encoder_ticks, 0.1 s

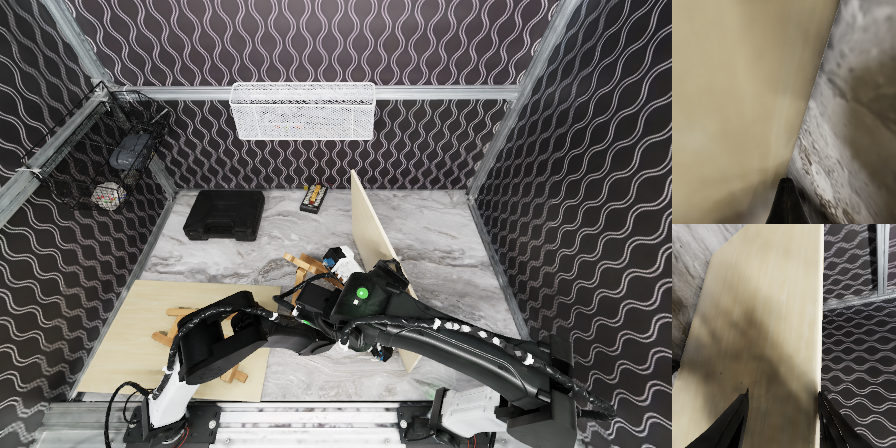R joints 65 83 82 -93 64 23, 232 -164 284, 80 -40 -45, 23 -49 84, 51. L joints -64 126 65 28 -5 87, 259 -182 10, 45 -70 -55, -28 47 -84, 0. Camera -56 -62 800, 63 0 -78, 0 -100 0
2791,2990,2980,992,2774,2315,51,1323,3485,2792,2362,1989,3040,0

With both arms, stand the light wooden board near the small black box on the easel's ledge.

2792,3027,3046,1009,2746,2347,50,1323,3484,2792,2350,1996,3040,0
